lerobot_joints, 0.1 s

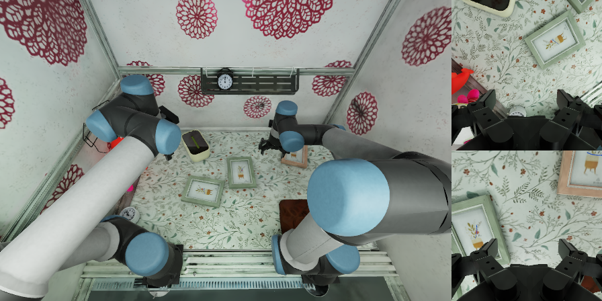R joints -180 -89 121 -122 -90 11, 442 -175 151, 1 0 -100, -21 -98 0, 85. L joints -205 -116 116 -89 -89 18, 331 303 313, 0 2 -100, -68 -73 -2, 85. Camera -129 59 876, 64 -1 -77, -1 -100 0
{"right_j1.pos": -180.5, "right_j2.pos": -89.4, "right_j3.pos": 120.8, "right_j4.pos": -121.8, "right_j5.pos": -89.9, "right_j6.pos": 11.1, "right_grip.pos": 100, "left_j1.pos": -205.1, "left_j2.pos": -116.3, "left_j3.pos": 115.7, "left_j4.pos": -88.8, "left_j5.pos": -88.8, "left_j6.pos": 18.0, "left_grip.pos": 100}

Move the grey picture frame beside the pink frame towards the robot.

{"right_j1.pos": -171.1, "right_j2.pos": -78.7, "right_j3.pos": 122.4, "right_j4.pos": -133.5, "right_j5.pos": -90.0, "right_j6.pos": 7.9, "right_grip.pos": 100, "left_j1.pos": -205.1, "left_j2.pos": -116.3, "left_j3.pos": 115.7, "left_j4.pos": -88.8, "left_j5.pos": -88.8, "left_j6.pos": 18.0, "left_grip.pos": 100}
